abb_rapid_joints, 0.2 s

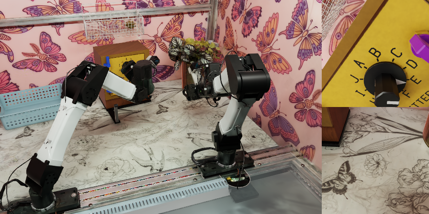R joints -9 68 23 16 -17 -9, 346 -309 136, 88 15 -45, 17 -99 0, 59. L joints -54 131 91 41 -60 55, 459 -75 219, 99 12 1, 8 -58 -81, 76. Camera -685 148 715, 82 -26 -51, -30 -95 0
T_ROB_R: MoveAbsJ [-9.1,68.2,23.5,16.2,-16.6,-9.2], vmax, fine, tool0;
T_ROB_R: g_MoveTo 59.1;
T_ROB_L: MoveAbsJ [-54.2,131.4,91.4,40.9,-60.3,55.0], vmax, fine, tool0;
T_ROB_L: g_MoveTo 75.6;

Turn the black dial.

T_ROB_R: g_MoveTo 60.2;
T_ROB_L: MoveAbsJ [-54.2,131.8,91.4,40.7,-60.2,54.9], vmax, fine, tool0;
T_ROB_L: g_MoveTo 76.3;
